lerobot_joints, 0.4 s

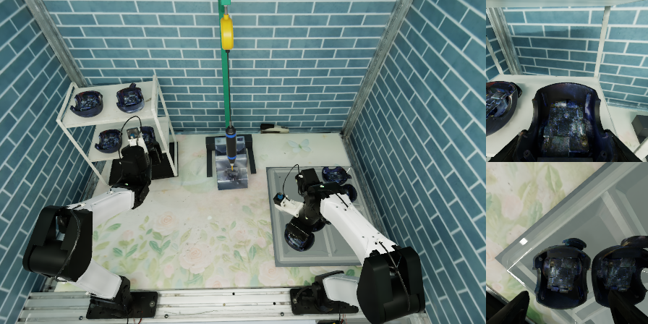R joints 13 71 49 -61 -3 -40, 209 -249 104, 10 8 -99, 79 -61 3, 80. L joints -10 90 47 32 -23 -4, 471 285 229, 96 22 -17, 22 -98 -1, 76. Camera -148 -47 896, 62 -2 -78, -2 -100 1
{"right_j1.pos": 12.6, "right_j2.pos": 71.1, "right_j3.pos": 49.4, "right_j4.pos": -60.8, "right_j5.pos": -3.1, "right_j6.pos": -40.1, "right_grip.pos": 87, "left_j1.pos": -10.0, "left_j2.pos": 90.1, "left_j3.pos": 47.3, "left_j4.pos": 32.4, "left_j5.pos": -22.6, "left_j6.pos": -3.9, "left_grip.pos": 82}

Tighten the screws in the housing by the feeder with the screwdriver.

{"right_j1.pos": 10.5, "right_j2.pos": 68.2, "right_j3.pos": 55.0, "right_j4.pos": -64.1, "right_j5.pos": -12.0, "right_j6.pos": -43.6, "right_grip.pos": 87, "left_j1.pos": -15.6, "left_j2.pos": 77.3, "left_j3.pos": 37.2, "left_j4.pos": 28.3, "left_j5.pos": -28.6, "left_j6.pos": -5.5, "left_grip.pos": 70}
